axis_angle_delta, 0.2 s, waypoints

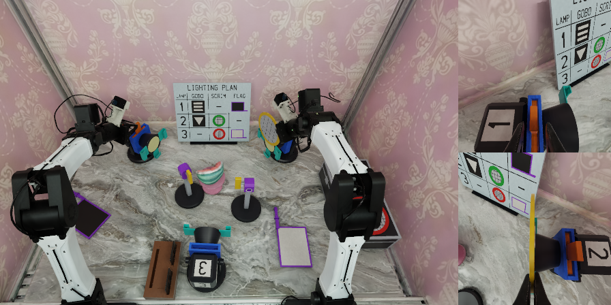R 522 -225 202, 58 33 -75, 48 -88 -1, 4. L 566 291 182, 77 -41 -49, -48 -88 -2, 22. Camera -127 -39 879, 63 -1 -77, -1 -100 1

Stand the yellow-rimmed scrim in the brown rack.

right position: -0.6 -0.2 0.9; rotation: 0.16 -0.71 0.68 0.5; gripper: 0.0
left gripper: 2.2
